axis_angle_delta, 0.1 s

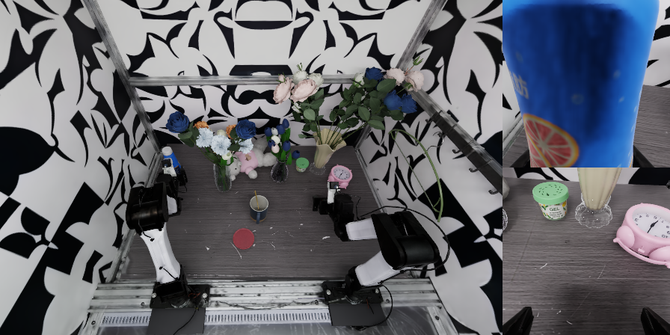R 368 -290 58, 86 -4 -50, -1 -100 6, 94. L 511 409 100, 97 15 -17, 16 -99 0, 64. Camera -128 69 887, 63 -2 -77, -2 -100 1

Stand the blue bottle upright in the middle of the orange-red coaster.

right position: 0.0 0.0 0.0
left position: -0.6 -0.6 3.5; rotation: 0.19 -0.98 0.05 2.6; gripper: 3.6
